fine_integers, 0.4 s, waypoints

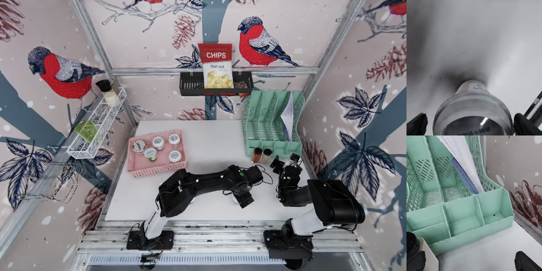R 348 -372 118, 90 -39 -21, -41 -91 -9, 85. L 181 -109 71, 10 -20 -97, -89 -46 0, 84. Camera -123 64 878, 65 1 -76, 0 -100 -1
34839,-37227,11800,22284,-5602,18383,8520,18127,-10903,7122,25697,-15691,2921,8450

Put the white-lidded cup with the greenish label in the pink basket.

34844,-37214,11816,22281,-5601,18392,8520,18083,-10903,6769,25750,-15639,2870,7387
